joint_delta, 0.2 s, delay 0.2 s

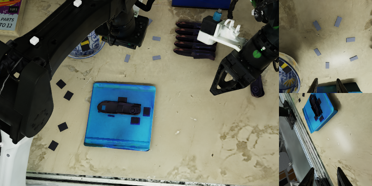R joints 15 104 83 -82 -38 -35, 252 -129 139, -35 56 -75, 58 -50 -64, 39. L joints -32 127 111 -71 -1 -15, 380 70 73, 4 -2 -100, -29 -96 1, 29. Camera 3 2 860, 31 4 -95, 1 -100 -4

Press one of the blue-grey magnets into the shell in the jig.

R500504504501503500499 L499507499485500494499
